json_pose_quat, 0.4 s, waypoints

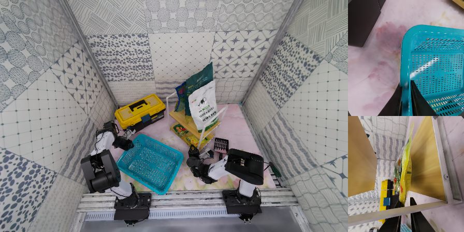R 281 -56 84, 97 4 -26, -25 -20 -95, 15. L 299 347 97, 23 -34 -91, -48 -86 19, 17. Camera -107 66 894, 63 -1 -78, -3 -100 -1
{"right": {"position": [0.281, -0.056, 0.084], "rotation": [0.397, -0.622, 0.493, -0.462], "gripper": 0.015}, "left": {"position": [0.299, 0.347, 0.097], "rotation": [0.139, 0.951, -0.229, 0.155], "gripper": 0.017}}

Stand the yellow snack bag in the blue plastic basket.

{"right": {"position": [0.264, -0.022, 0.140], "rotation": [0.447, -0.661, 0.446, -0.405], "gripper": 0.000}, "left": {"position": [0.300, 0.352, 0.094], "rotation": [0.123, 0.953, -0.232, 0.151], "gripper": 0.002}}
